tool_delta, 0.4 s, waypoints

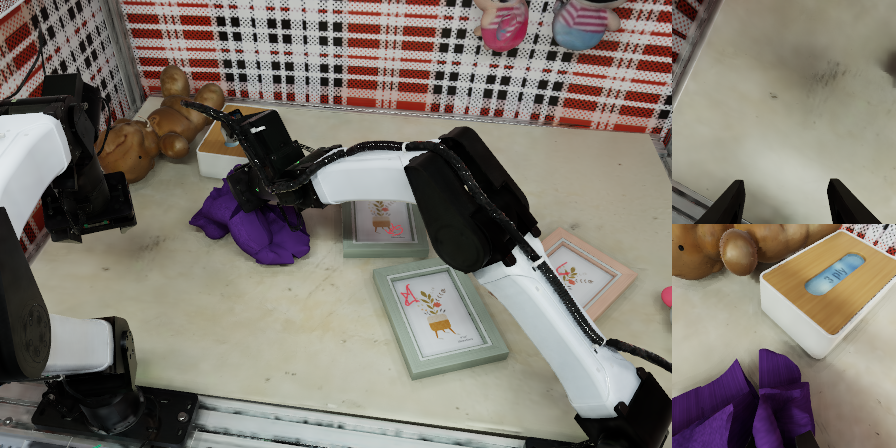R -151 616 737, -45 57 69, 80 -9 60, 13. L -329 556 557, -17 94 30, 93 5 36, 52. Camera 694, 0 70 72, 100 0 0

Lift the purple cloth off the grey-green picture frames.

R480512515498494498487 L511502490497508500501
